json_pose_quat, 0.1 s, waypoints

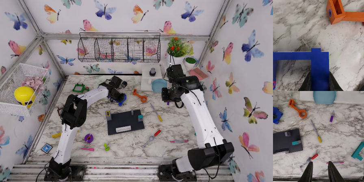R 310 -251 297, 42 2 -91, 1 -100 -1, 26. L 486 35 51, 37 -26 -89, -58 -82 0, 28. Camera -125 -75 881, 63 -1 -77, 0 -100 1
{"right": {"position": [0.310, -0.251, 0.297], "rotation": [0.007, -0.976, -0.003, -0.217], "gripper": 0.026}, "left": {"position": [0.486, 0.035, 0.051], "rotation": [0.069, 0.928, -0.294, 0.219], "gripper": 0.028}}

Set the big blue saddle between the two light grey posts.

{"right": {"rotation": [0.010, -0.976, -0.003, -0.217], "gripper": 0.025}, "left": {"position": [0.494, 0.031, 0.077], "rotation": [0.079, 0.922, -0.288, 0.245], "gripper": 0.000}}
